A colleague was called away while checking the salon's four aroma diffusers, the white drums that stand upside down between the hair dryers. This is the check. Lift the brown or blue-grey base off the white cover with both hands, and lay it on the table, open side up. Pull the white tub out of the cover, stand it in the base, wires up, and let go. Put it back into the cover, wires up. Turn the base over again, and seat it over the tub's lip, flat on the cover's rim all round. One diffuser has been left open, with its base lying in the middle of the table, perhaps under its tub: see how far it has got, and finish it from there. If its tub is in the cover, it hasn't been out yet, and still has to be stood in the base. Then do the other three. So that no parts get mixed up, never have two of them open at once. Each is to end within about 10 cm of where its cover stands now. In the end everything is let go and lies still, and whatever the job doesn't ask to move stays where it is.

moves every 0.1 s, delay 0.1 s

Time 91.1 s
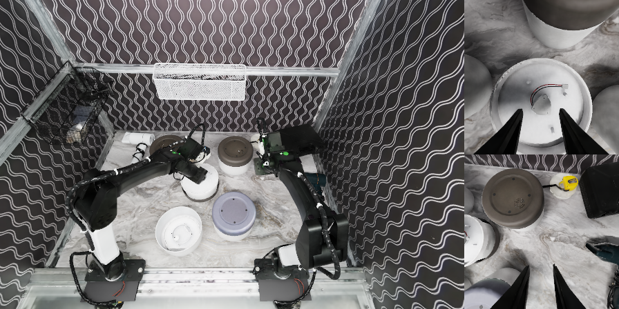C551 R535680377491586551599500516035 L469699378524591534583499444053

L498488498
L498488498
L498489497
L498489497
L499491498
L499496499
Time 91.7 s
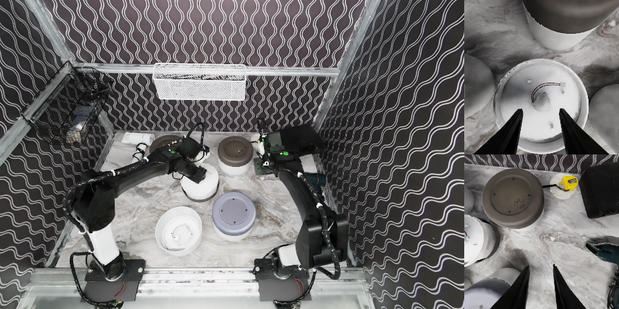C551 R535680377491586551599500516035 L468696378525590535583499444053

hold
L500503499
L500503500
L500502500
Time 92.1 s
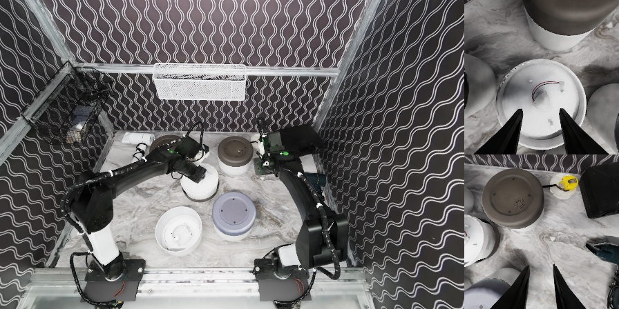C551 R535680377491586551599500516035 L468695378525590535583499444053

L500502500
L500502500
L500502500
L500502500
L500502500
L500502500
L500505500
L500508500499500501500
L500514500498500502500
L500519500497500503500
L500521500496500503500
L500523500496500503500
L500521500496499503500
L500519500497499502500
